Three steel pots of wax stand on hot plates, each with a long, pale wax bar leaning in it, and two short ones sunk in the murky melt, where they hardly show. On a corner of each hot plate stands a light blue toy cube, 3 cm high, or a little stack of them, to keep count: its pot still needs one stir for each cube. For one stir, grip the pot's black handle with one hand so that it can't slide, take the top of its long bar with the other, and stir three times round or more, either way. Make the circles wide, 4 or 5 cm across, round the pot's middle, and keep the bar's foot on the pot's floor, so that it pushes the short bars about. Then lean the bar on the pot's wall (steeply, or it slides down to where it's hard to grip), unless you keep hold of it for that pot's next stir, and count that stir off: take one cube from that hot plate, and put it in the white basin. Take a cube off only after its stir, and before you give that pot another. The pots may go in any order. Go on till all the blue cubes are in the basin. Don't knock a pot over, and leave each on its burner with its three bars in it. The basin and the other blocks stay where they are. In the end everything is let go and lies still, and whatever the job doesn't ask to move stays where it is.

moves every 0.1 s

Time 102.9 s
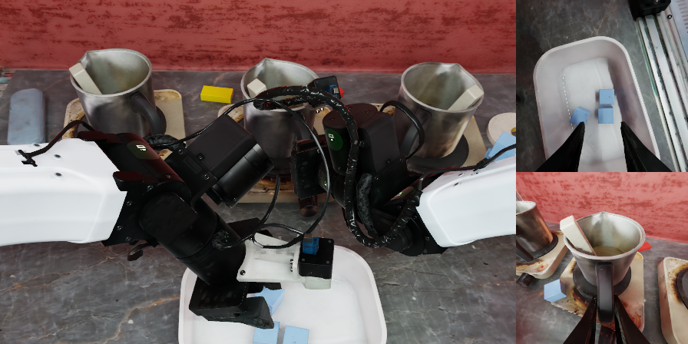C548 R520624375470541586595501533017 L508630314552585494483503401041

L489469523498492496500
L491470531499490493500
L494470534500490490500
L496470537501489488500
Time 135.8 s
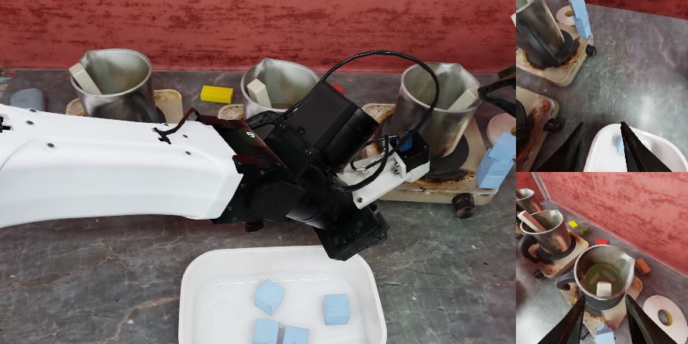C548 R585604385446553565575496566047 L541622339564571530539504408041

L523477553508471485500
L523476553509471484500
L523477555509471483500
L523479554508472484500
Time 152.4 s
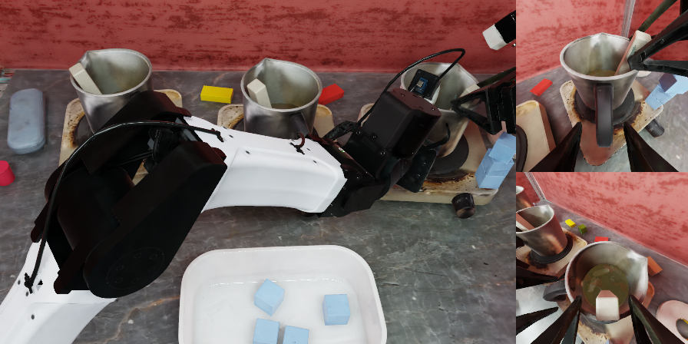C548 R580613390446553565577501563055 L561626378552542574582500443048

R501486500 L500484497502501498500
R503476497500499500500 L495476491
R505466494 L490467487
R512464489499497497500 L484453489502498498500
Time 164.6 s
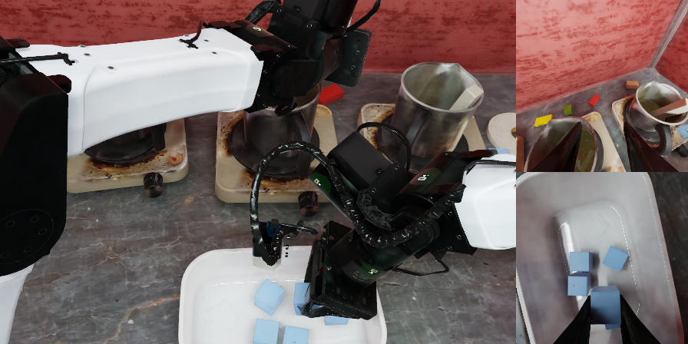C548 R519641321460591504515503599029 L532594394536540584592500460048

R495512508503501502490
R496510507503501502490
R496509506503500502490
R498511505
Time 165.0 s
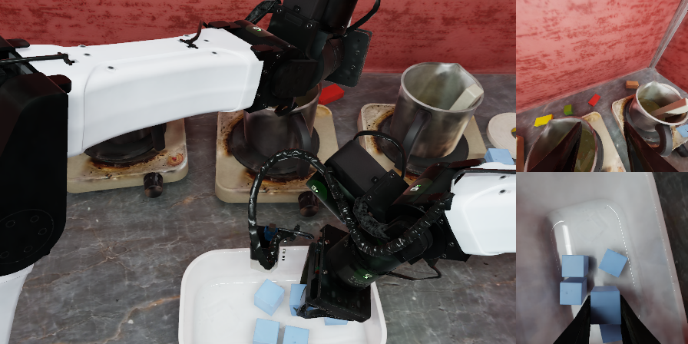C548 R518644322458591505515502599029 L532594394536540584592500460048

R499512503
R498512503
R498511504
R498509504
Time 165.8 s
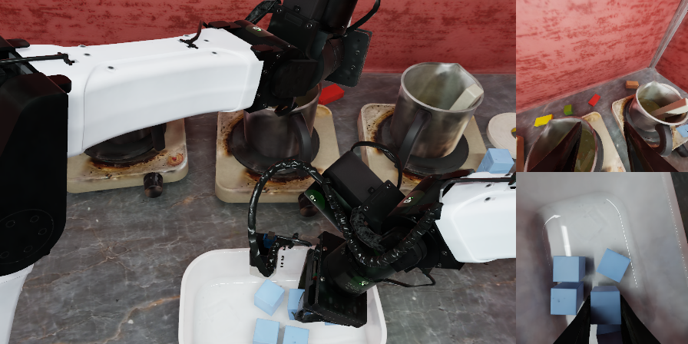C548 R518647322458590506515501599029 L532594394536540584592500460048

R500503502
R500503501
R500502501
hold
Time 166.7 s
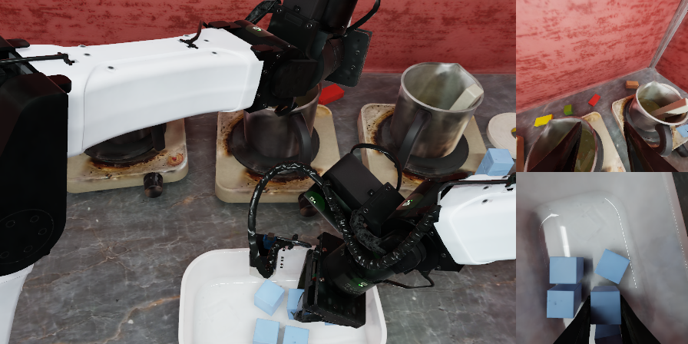C548 R518648323458590506515500599029 L532594394536540584592500460048

R501500500500500500513
R501500500500500500510
hold
hold
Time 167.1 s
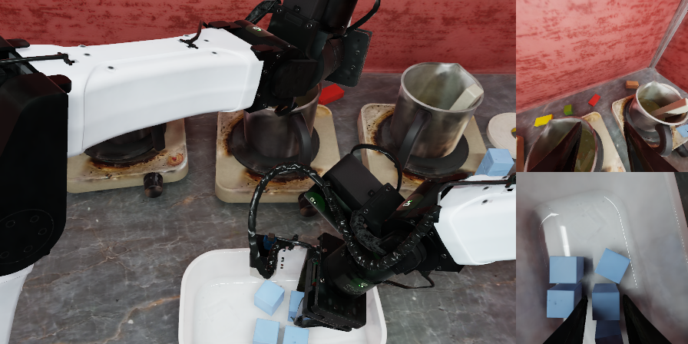C548 R518648322458590506515500599041 L532594394536540584592500460048

hold
R500494500
R500489500
R500475500
R499461501
R497446503
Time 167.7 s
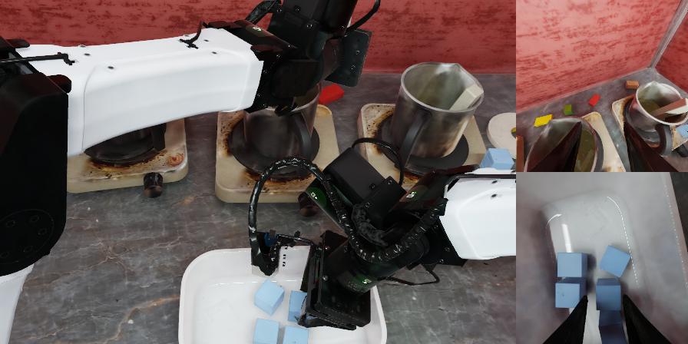C548 R518644322459591505515501599041 L532594394536540584592500460048

R497441503
R504450502501501501500
R511460502499503500500
R522467508499505500500
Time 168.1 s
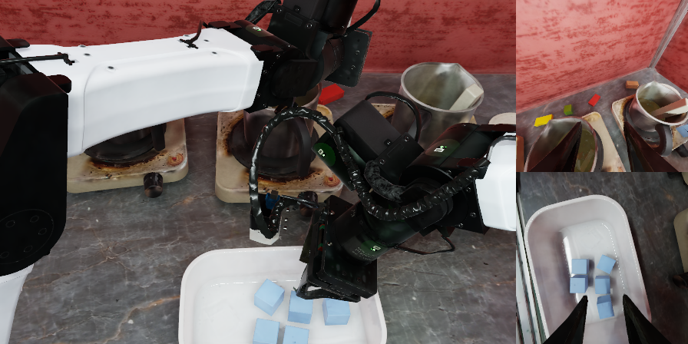C548 R518630324457590508517500599041 L532594394536540584592500460048

R529467515501506502500
R526469515502505504500
R525469516503504506500
R525470517503504507500
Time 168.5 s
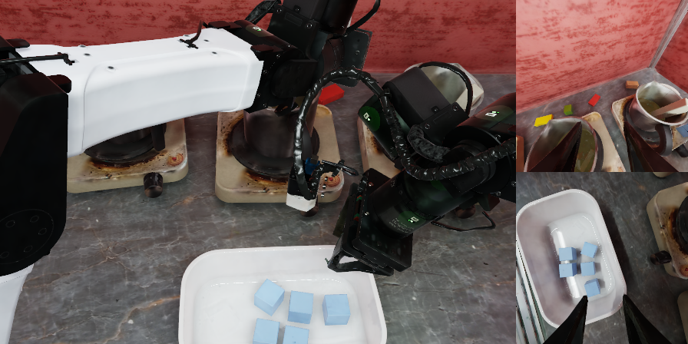C548 R528625330457590513527499596041 L532594394536540584592500460048

R528469521504505508500
R517473514504502507500
R516473514505502508500 L501501498
R518473516505503509500 L502502497
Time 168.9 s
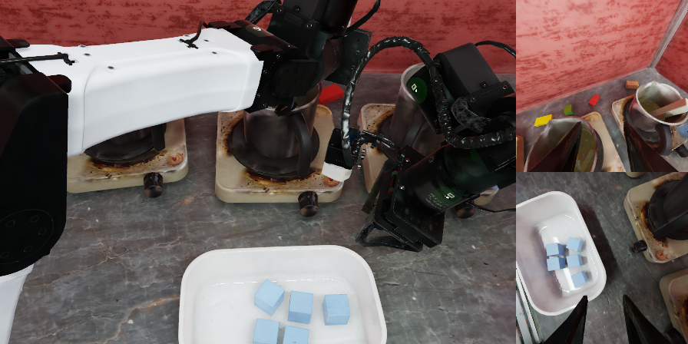C548 R537621337455587518534498594041 L532594394536540584592500460048

R526471522506507510500 L502503495500501500500
R517473517506504508500 L501503497
R515473516506503508500 L504506492
R517472519507504509500 L507510487499502500500
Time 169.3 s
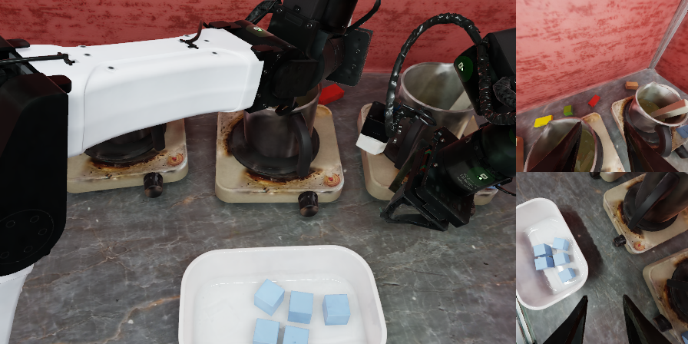C548 R545617343453585525543497590041 L532594394537539584592500460048

R526471524507507510500 L509513483
R517475518506505508500 L506512486
R515475519507504508500 L506511484499502500500
R517476521507505509500 L508511481500502499500
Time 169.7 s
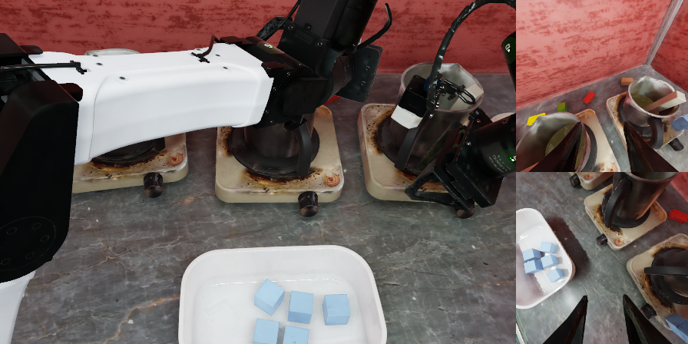C548 R554614349451581532552497585041 L535598390539541583591500458048

R526474528508507510500 L510514476500503500500
R518478523507505508500 L508507480
R515478524507504508500 L510503479501503498500
R517478525508504508500 L510502479502503497500
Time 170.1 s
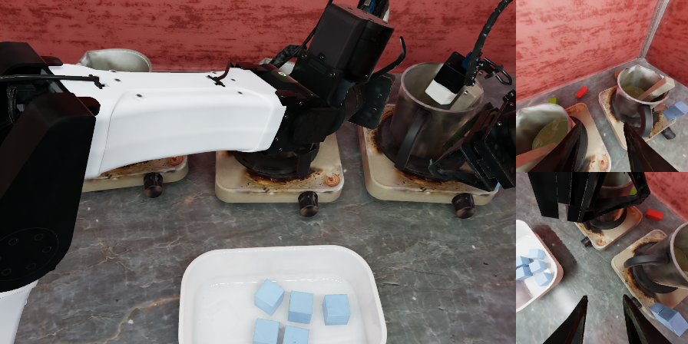C548 R562611356450577540560498580041 L540604384542542581589501454048

R525475531509507509500 L512508474501504498500
R530475534509508509500 L516510471501505498500
R528475535509507509500 L518507471501506497500
R527475535509507509500 L517508474501505497500
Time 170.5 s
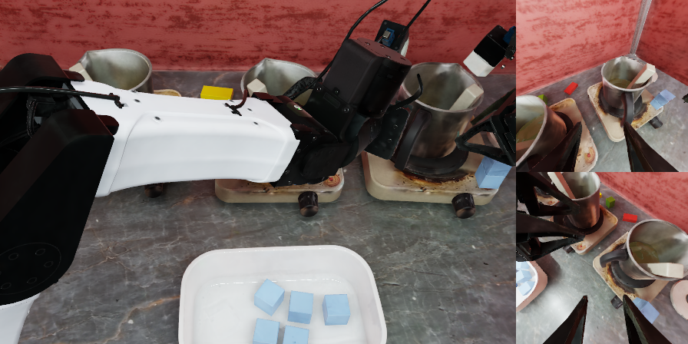C548 R573608366451572549569498572041 L546608376547542578586501448048

R527477536508507509500 L515511479501504498500
R525478535508506508500 L514513483500503498500
R521479532507505507500 L513516487500502499500
R513481524506503506500 L508520491
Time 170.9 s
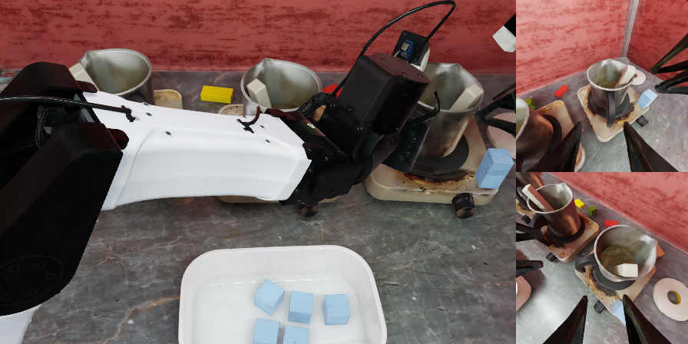C548 R582606375452568555575499566041 L552607371551538577583499445048

R508484521506502506500 L508525496498501502500
R506486520505502505500 L507526498498501502500
R506488520505502505500 L508524499
R506488520504502505500 L509518499
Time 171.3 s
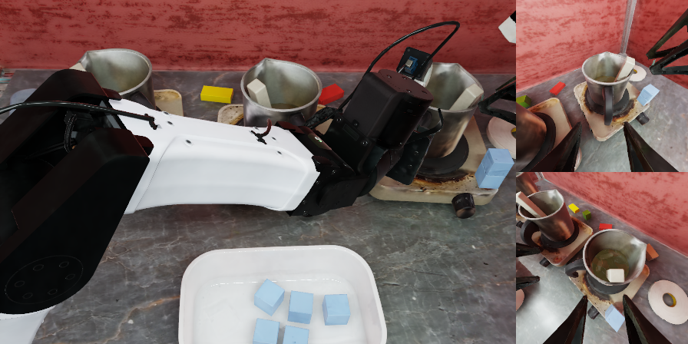C548 R584606380452566557576500565041 L553613371551540576583500444048

R505486516505501504500 L508512499
R502487515504501504500 L509508501500502500500
R499488513504500504500 L509507503
R498490513504500504500 L509509504
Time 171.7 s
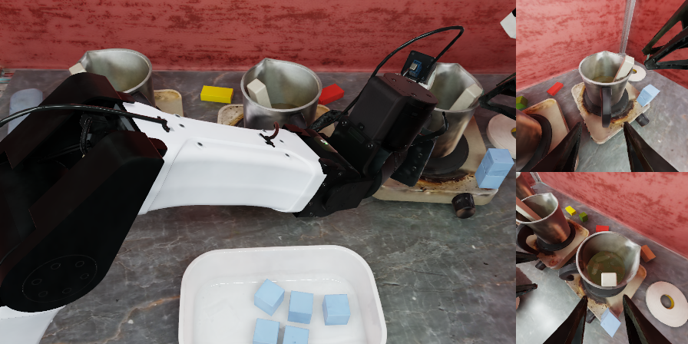C548 R585606383452565559577500563041 L555614372551539576583500444048

R496492513504500503500 L509511504
R496490512504500503500 L507512503
R497490509504500503500 L505510501
R496490507503500503500 L503509500
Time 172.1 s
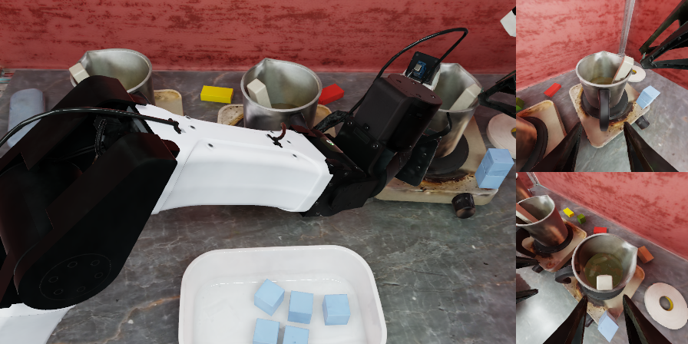C548 R585606384452564560578500562041 L557615372552539576583499444048

R496490506503499503500 L503508499
R496491505502499502500 L503508499
R496492505502499502500 L503508499
R496491505502499502500 L502508499
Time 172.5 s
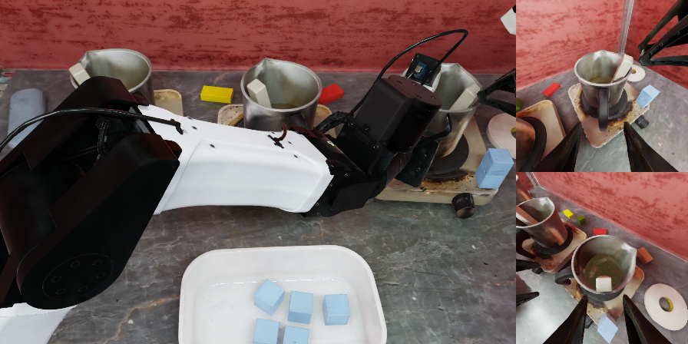C548 R585606385452563560578500562041 L557616372552540576582499443048

R497492504502499502500 L501506499
R498495503 L501502500
R499498501
hold
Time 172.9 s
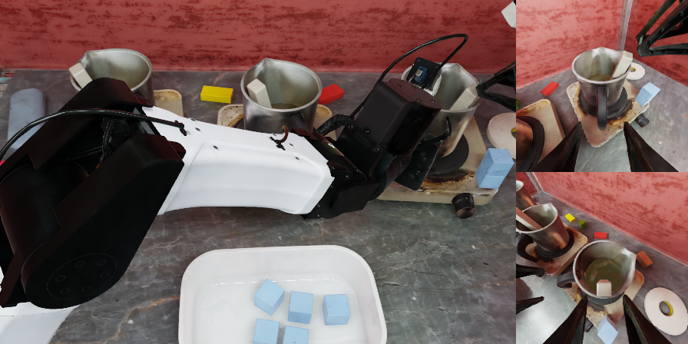C548 R584604386450562561578500563041 L557617372553540575582500443048

hold
hold
R496505505501500499507 L504506505
R493509509502500499507 L507511509
R494510509 L507512509
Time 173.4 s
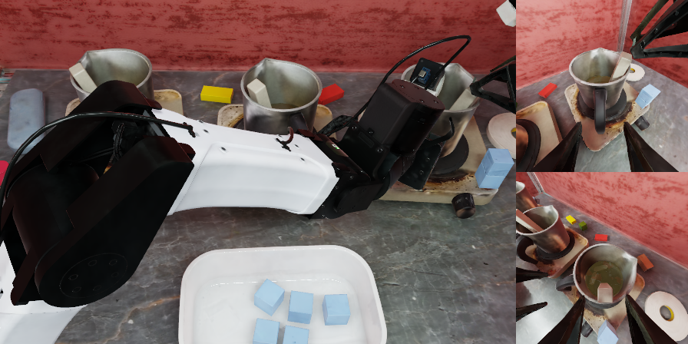C548 R582604388449560562577499564047 L559618373553540575582499442048

R496514507501501498500 L505513509
R500517504 L503509510
R500519503499502498500 L504505511
R501518502499502498500 L502504509
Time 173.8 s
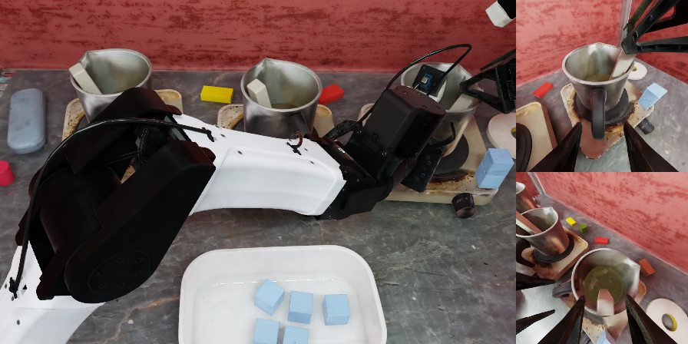C548 R580605390448558563576498565047 L561622376553540575582500442048

R502518501498502497500 L501504507
R503518500498502497500 L501505506
R503519499498503497500 L501505507
R503521498498503498500 L501505507
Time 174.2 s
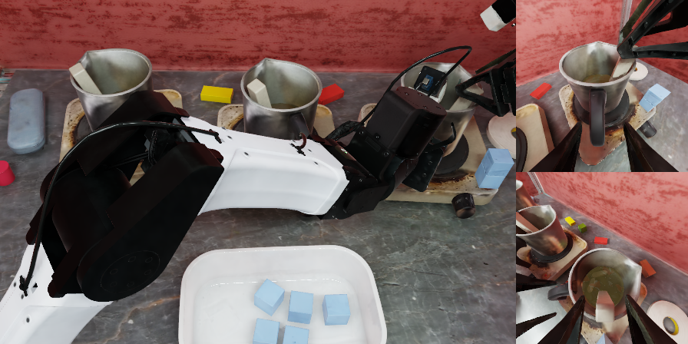C548 R580608391449558563576497565047 L562623377553540575582500442048

R504520498498503498500 L500505506
R504516498498502498500 L499503505
R504513498498502498500 L498501504
R504511498498502498500 L498500503
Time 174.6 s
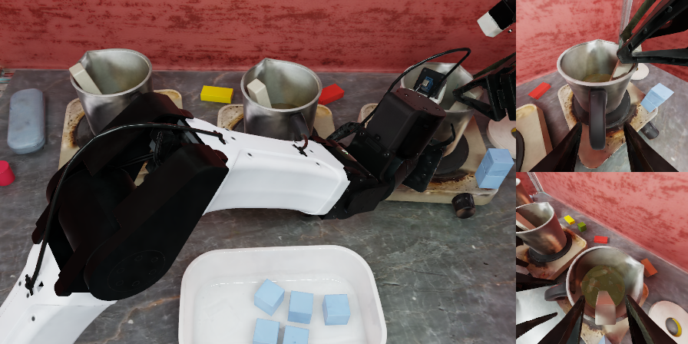C548 R580609391449558563576496565047 L563624378553540575582500442048

R504511497498502498500 L498500503
R504512497497502498500 L498500503
R504512496497502498500 L498500503
R504511497497502498500 L499500502
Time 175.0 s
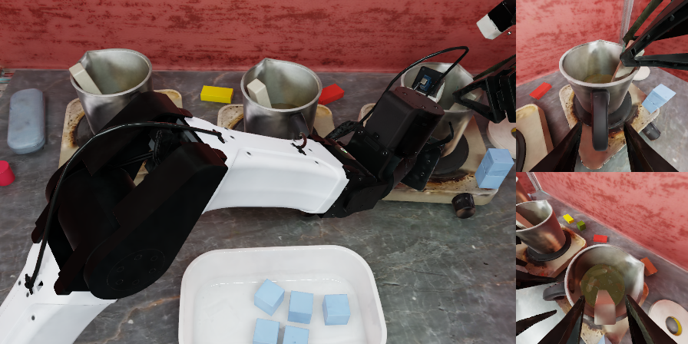C548 R580611391450559563577497564047 L562624378553540575582500443048

R503508497498502498500
R502504499
hold
hold
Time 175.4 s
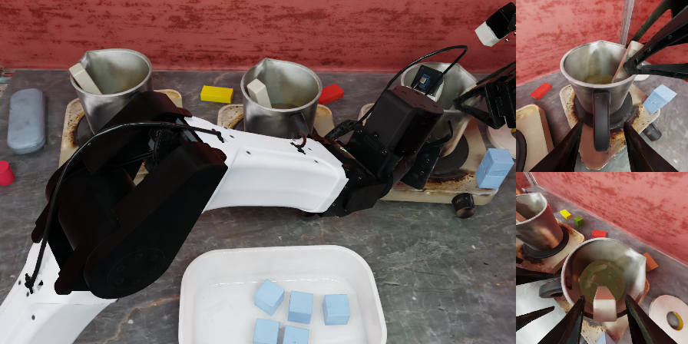C548 R581613390452561563578497563047 L562624379553540575582500443048

R499498500
R499498500
R499498500
R499498500
R499498500
R499498500
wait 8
R500498500500500500460 L500500500500499500460
R500498500500500500460 L500500500500499499460
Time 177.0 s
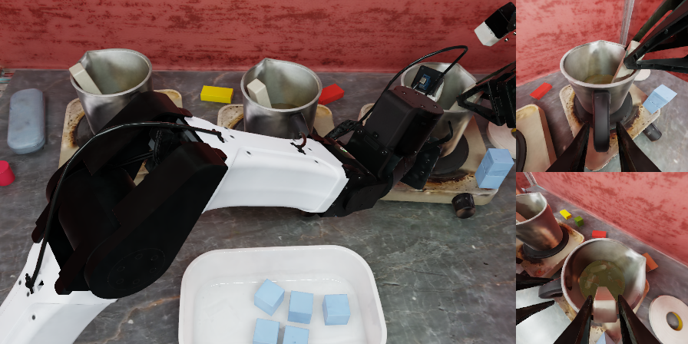C548 R581613390452561563577496563026 L562624379552540575582500443023

R500498500500500500471 L499500500500499500471
R500499500500500500478 L499500501500500500484
R500499500500500500478 L499501500500500500484
R501499500500500500478 L500501500500500500484
L500500499
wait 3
R497499500498498499490
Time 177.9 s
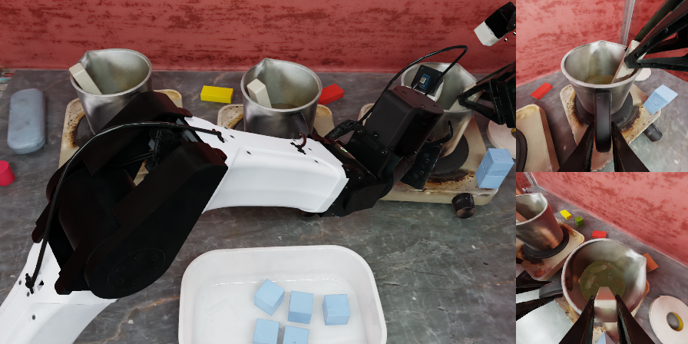C548 R581613390451561563577496563023 L562624379552540575582500443017

R494500500496497497490
R487500502493494494490
R481501504491490492490
R475505509489486491490
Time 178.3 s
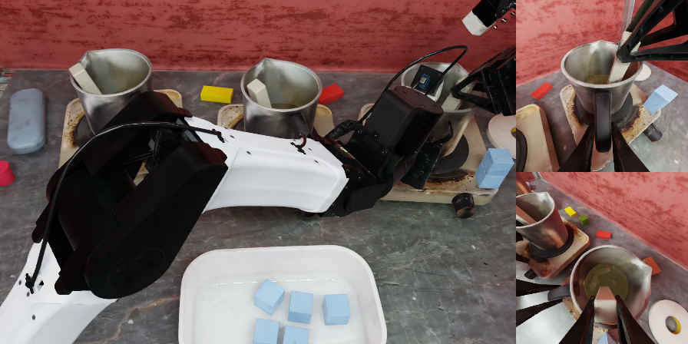C548 R576609392451566557573496568023 L562624379552540575582500443017

R472511510487484491490
R476514512489483493490
R480515512491482494490
R492514513494481496490
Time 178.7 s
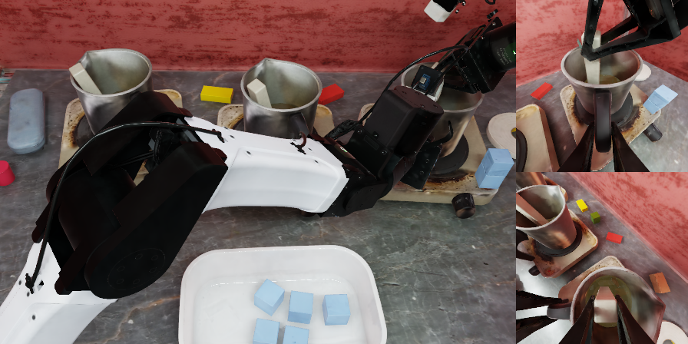C548 R568610398448573544560495580023 L562624379552540575582500443017

R500512515496481497490
R508511511497481499490
R514511505497482500490
R522512494496486502490
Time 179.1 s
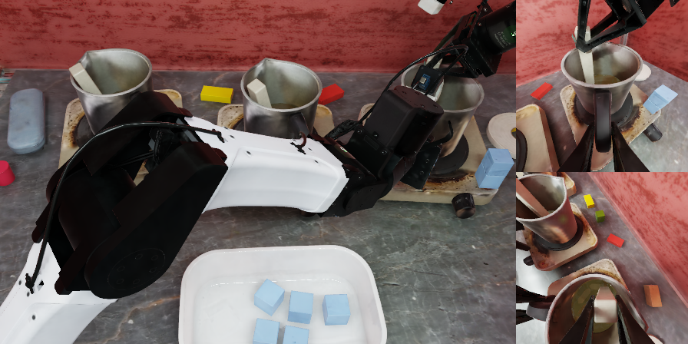C548 R570610404444575535546493589023 L562624379552540575582500443017

R526513490497489501490
R523513481497492501490
R517513475497494502490
R504511470497495504490
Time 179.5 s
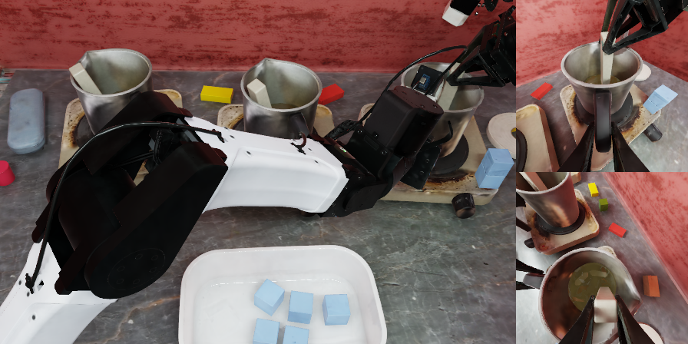C548 R578613401443576531540493591023 L562624379552540575582500443017

R496503468499497503490
R487501470498498502490
R480500475498499502490
R476500488
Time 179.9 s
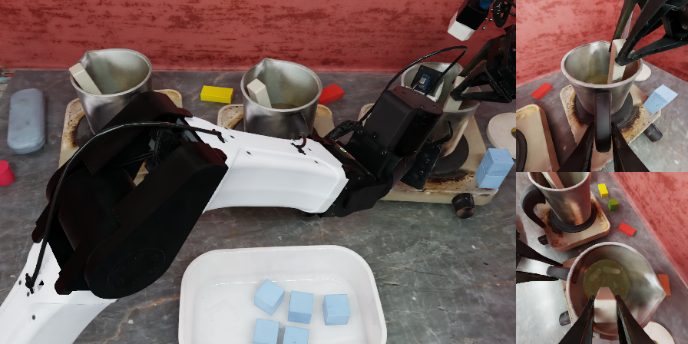C548 R576613393441575530538494592023 L562624379552540575582500443017

R471499497
R473499509
R479499516
R492499523
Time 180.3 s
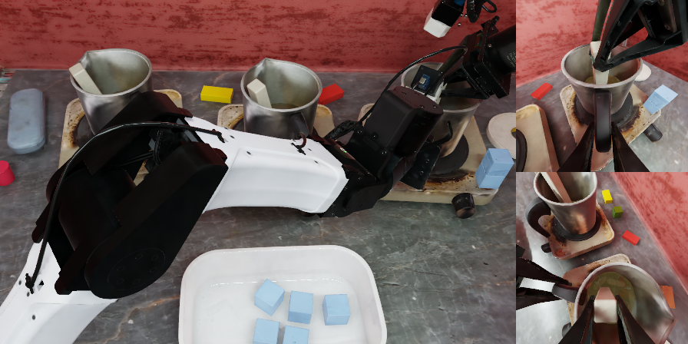C548 R569611395441575530537492593023 L562624379552540575582500443017

R498502528498502502490
R509511523495502502490
R516515515493502502490
R521515502492501502490
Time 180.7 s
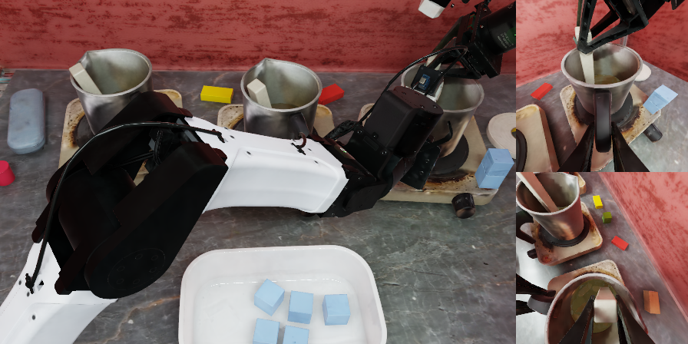C548 R569610403441574532537490592023 L562624379552540575582500443017

R528513495494501502490
R527513485495501502490
R522513478495501502490
R508511472496503503490
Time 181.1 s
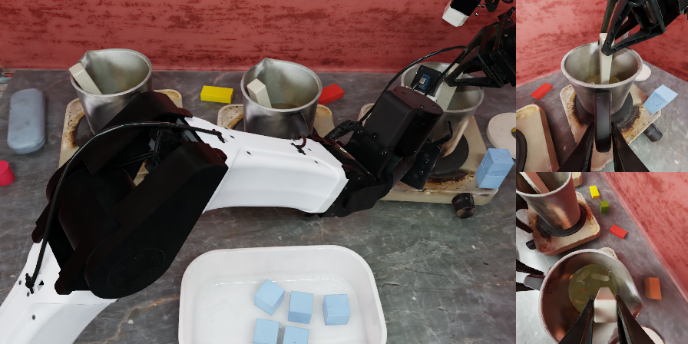C548 R578613401441575531541494591023 L562624379552540575582500443017

R498501470498504502490
R489501472497508501490
R485501480497511501490
R479500493498514501490
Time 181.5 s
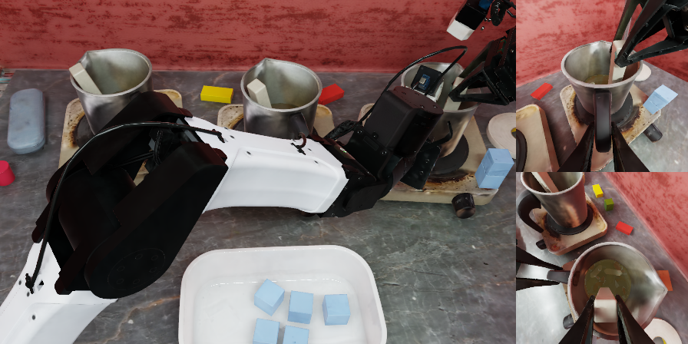C548 R576613392443575533546496589023 L562624379552540575582500443017

R474499502498515502490
R476499515498517502490
R482498524498518502490
R494498530498519502490
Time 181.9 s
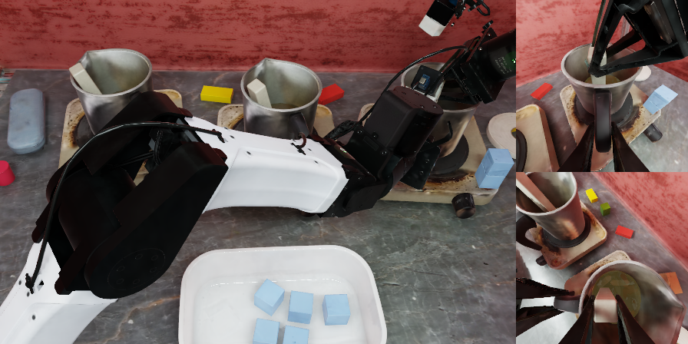C548 R567613394447576538557498582023 L562624379552540575582500443017

R503498534499519502490
R514500535499519501490
R520505532499517501490
R525509520498515501490
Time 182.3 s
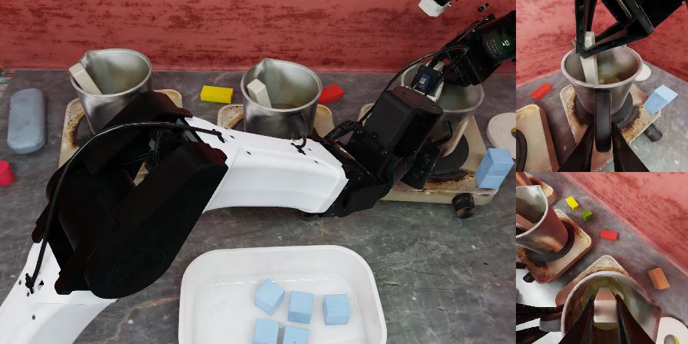C548 R569611402453576545569499572023 L562624379552540575582500443017

R529509511498513501490
R530507499499511501490
R528508491499509500490
R516507481499506500490
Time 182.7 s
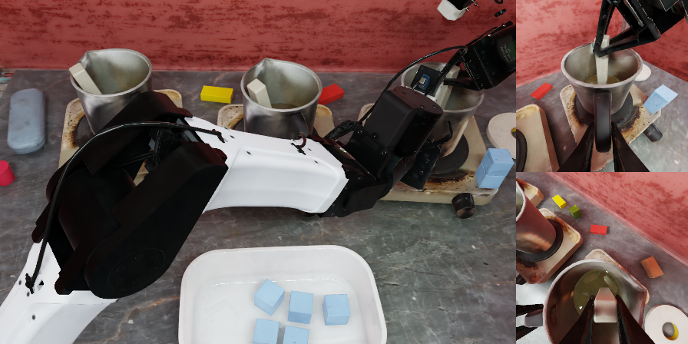C548 R576613402457576548575501566023 L562624379552540575582500443017

R507501475500504500490
R497501474
R489501478
R482500489
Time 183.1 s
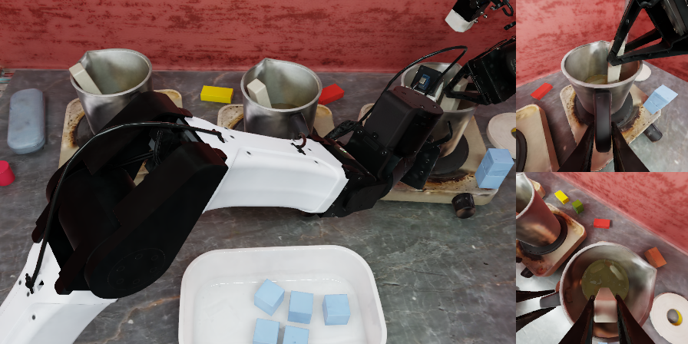C548 R576613394458577549577501564023 L562624379552540575582500443017

R476499498
R475499509
R479499517
R492498526
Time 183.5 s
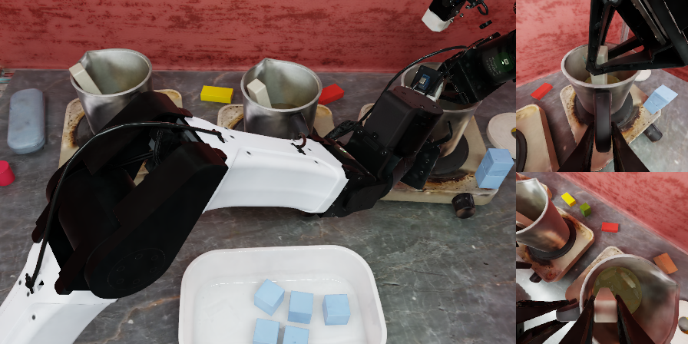C548 R568612395458577548576501565023 L562624379552540575582500443017

R501500534
R512505532
R518509525
R523508514
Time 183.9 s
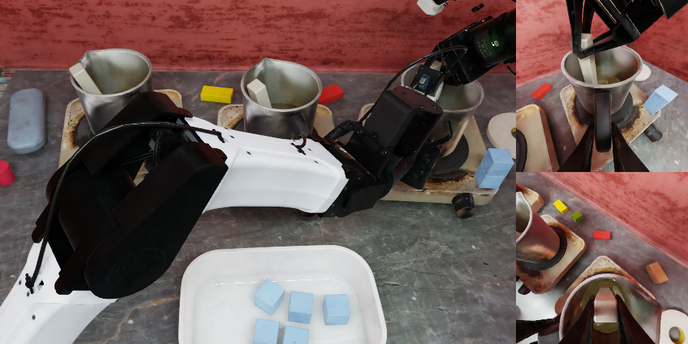C548 R569611403459576550577499564023 L562624379552540575582500443017

R528506505
R525505493
R520504486
R508503481
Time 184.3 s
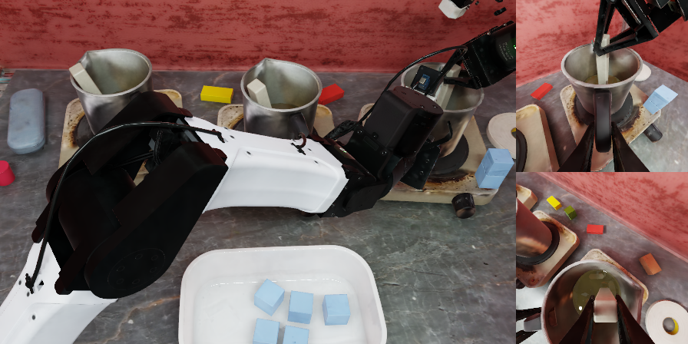C548 R577613402459577549578502562023 L562624379552540575582500443017

R500501476502498500490
R498501480
R498500484505499503490
R499499488510499507490
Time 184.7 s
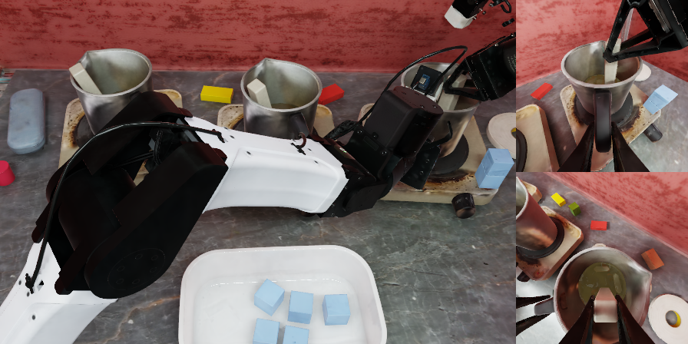C548 R577613396458575551578500563023 L562624379552540575582500443017

R501499487513499510490
R503499489513498511490
R504500493511499511490
R503500495510499510490
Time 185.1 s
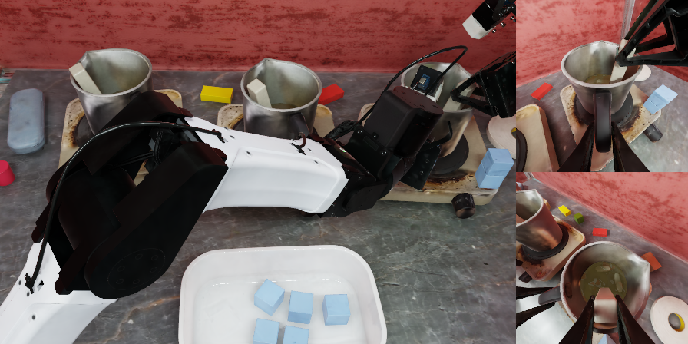C548 R579613392453565559578499563023 L562624379552540575582500443017

R501500497507499508490
R500500497507498508490
R501501496508498508490
R502501494508499508490
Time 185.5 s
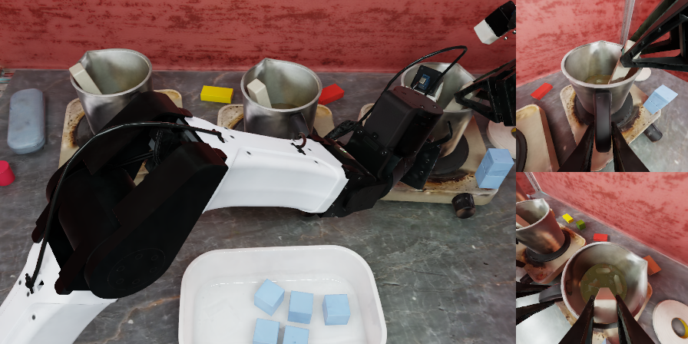C548 R580613391448557563577499564023 L562624379552540575582500443017

R501501495505499506490
R499500498503500504490
R498500499501500503490
R499501499
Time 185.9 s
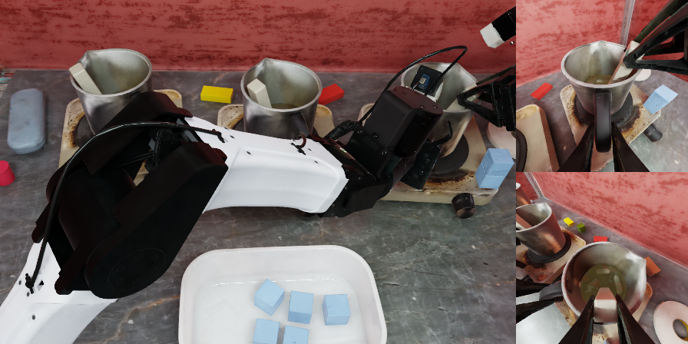C548 R581613391447554565577499563023 L562624379552540575582500443017

R499500498
R499500498
R499500498
hold
